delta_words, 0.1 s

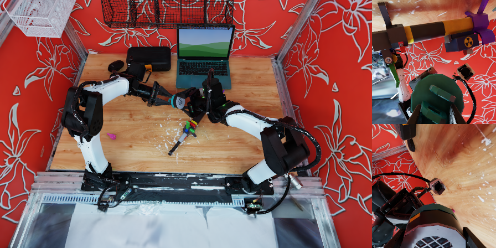R -18 712 476, -80 46 40, 25 84 -48, 63. L -63 715 485, 95 26 -19, 25 -24 94, 33. Camera 869, 1 89 46, 100 -1 0

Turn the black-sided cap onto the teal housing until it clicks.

R left 1 up 1 tipaway 0 close 11 L left 22 up 5 away 4 tipnear 1 ccw 1 open 40
